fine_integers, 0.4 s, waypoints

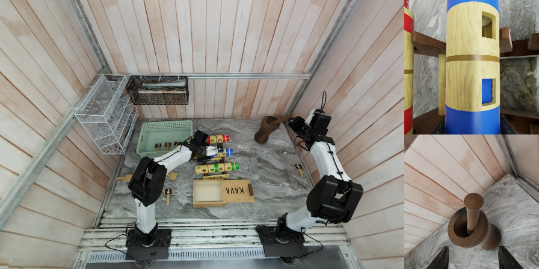R 466 -429 275, 88 -4 -47, -34 -74 -58, 49. L 398 15 101, 40 -44 -80, -91 -7 -41, 46. Camera -118 62 904, 63 -1 -77, -2 -100 0
46579,-42852,27479,-22635,9037,-13873,4943,39781,1496,10133,20661,-21255,9772,4571

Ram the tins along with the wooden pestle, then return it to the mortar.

50078,-42926,25479,-22670,9158,-13731,5556,39880,1413,10211,20705,-21235,9880,3356
